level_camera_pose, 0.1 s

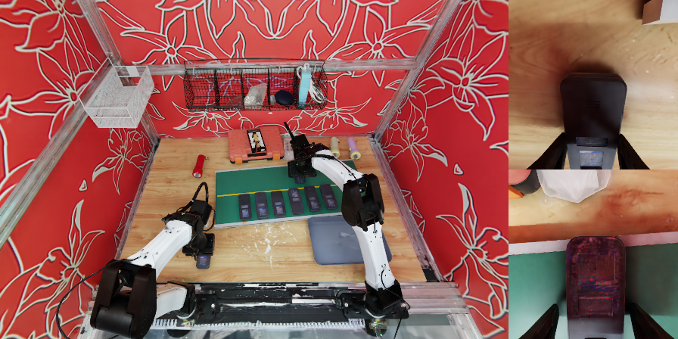R 183 824 606, -1 94 35, 100 0 2, 69. L -202 839 270, 0 100 -1, 100 0 2, 47. Camera 864, -2 79 61, 100 2 0
R546706401499594535600500502069 L449710317500600499600500502047

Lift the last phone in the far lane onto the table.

R546706401499594534600500502028 L449706317500600499600500502003
